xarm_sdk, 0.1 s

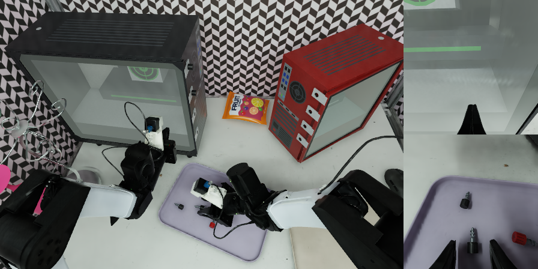R 296 61 26, 17 79 -59, 98 -21 0, 40. L 470 169 151, 98 -16 -12, -16 -99 0, 0. Camera 2 -2 725, 62 9 -78, 5 -100 -8
right.set_servo_cartesian([295.9, 60.5, 26.0, 179.8, -54.2, 78.0])
right.set_gripper_position(362)
left.set_servo_cartesian([469.7, 169.4, 151.4, 179.6, -83.0, -8.8])
left.set_gripper_position(0)

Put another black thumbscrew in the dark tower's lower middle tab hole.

right.set_servo_cartesian([295.9, 61.6, 17.9, 181.2, -54.2, 75.8])
right.set_gripper_position(352)
